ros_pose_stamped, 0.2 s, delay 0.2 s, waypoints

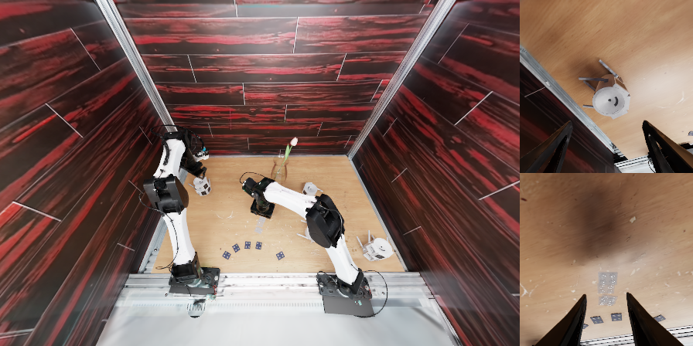R 270 36 54, -1 2 -100, -28 -96 -1, 53. L 437 393 156, 7 2 -100, -48 -88 -5, 93. Camera -58 26 795, 63 4 -78, 5 -100 -1
right_pose: {position: {x: 0.2705, y: 0.0357, z: 0.0538}, orientation: {x: -0.990, y: 0.144, z: 0.005, w: 0.007}}
right_gripper: {position: 0.0531}
left_pose: {position: {x: 0.4372, y: 0.3932, z: 0.1564}, orientation: {x: -0.968, y: 0.249, z: -0.032, w: 0.017}}
left_gripper: {position: 0.0932}

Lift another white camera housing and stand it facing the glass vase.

right_pose: {position: {x: 0.2685, y: 0.0356, z: 0.0338}, orientation: {x: -0.989, y: 0.147, z: 0.005, w: -0.005}}
right_gripper: {position: 0.0521}
left_pose: {position: {x: 0.4377, y: 0.3931, z: 0.1562}, orientation: {x: -0.969, y: 0.246, z: -0.033, w: 0.019}}
left_gripper: {position: 0.0940}
